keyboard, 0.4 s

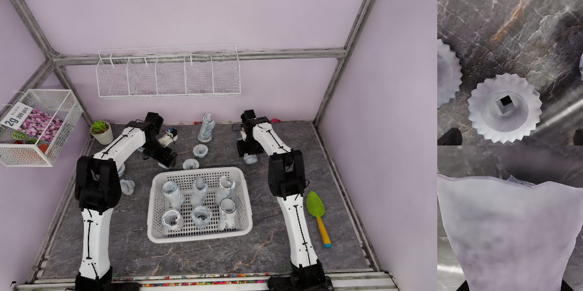R 127 850 656, -4 98 20, 98 0 20, 55. L -237 806 595, 16 97 20, 84 -2 -54, 88. Camera 876, -1 77 64, 100 1 0

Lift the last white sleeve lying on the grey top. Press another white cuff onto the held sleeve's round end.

R> x41 L> a1 f2 s5 q16 l1
